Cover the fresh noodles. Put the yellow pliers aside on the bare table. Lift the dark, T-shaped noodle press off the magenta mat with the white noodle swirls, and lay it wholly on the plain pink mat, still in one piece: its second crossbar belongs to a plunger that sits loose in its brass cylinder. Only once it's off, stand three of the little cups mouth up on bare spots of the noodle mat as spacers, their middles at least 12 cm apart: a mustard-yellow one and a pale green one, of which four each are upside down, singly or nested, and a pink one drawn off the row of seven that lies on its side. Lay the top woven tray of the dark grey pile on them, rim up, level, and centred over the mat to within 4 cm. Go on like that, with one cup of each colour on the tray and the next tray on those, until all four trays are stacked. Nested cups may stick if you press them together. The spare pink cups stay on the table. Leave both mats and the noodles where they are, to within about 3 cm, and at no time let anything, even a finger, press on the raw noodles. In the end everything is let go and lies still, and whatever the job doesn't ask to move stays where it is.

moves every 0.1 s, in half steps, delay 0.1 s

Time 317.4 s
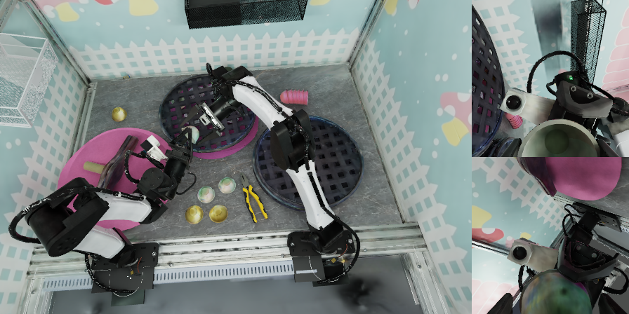C563 R460671361422532446562556444079 L461670363532487594513402483057

R513504483492496496500
R520500503502496500500
R526496528512498505500
R556498560529506512495 L504510498498502504490
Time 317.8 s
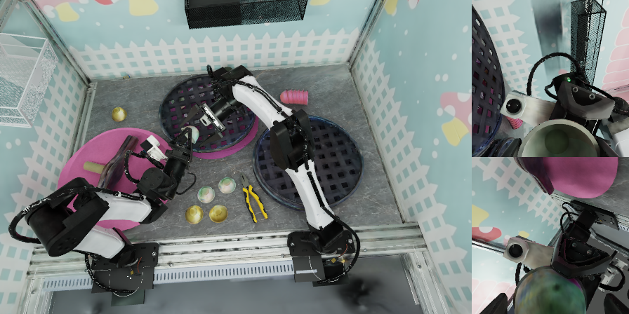C563 R462670362423532445562558447079 L461670363531487594513402483057

R585504577543514513495 L510518497496506508490
R625520558548522509486 L513552487484518525490
R648516535556526507489 L511582477475528543490
R653502525560524508486 L490592507466532564490
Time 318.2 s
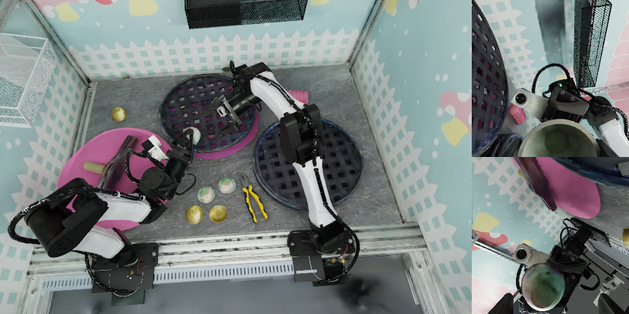C563 R480678371416536459554564446064 L462674362537494593518403486057

R642494539566520506491 L471590544461532578490
R635506558562516502489 L463588582456532589490
R632522564552514497494 L470588592452538595490
R632522566546514495491 L476598591444544599490
